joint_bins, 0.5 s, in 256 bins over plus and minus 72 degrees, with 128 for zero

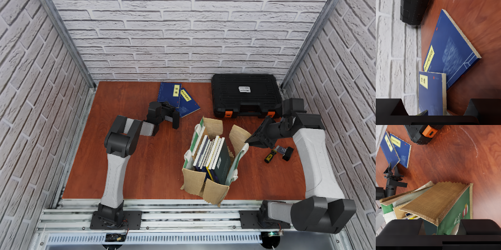R joints -5 76 77 -71 -29 35, 244 -220 232, 34 45 -83, -47 -68 -56, 11. L joints -17 137 77 37 13 86, 590 131 24, 79 -48 -38, -41 5 -91, 31. Camera -118 25 928, 54 -1 -84, -1 -100 1

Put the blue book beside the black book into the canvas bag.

128 128 128 128 128 128 0 128 131 134 125 129 129 110
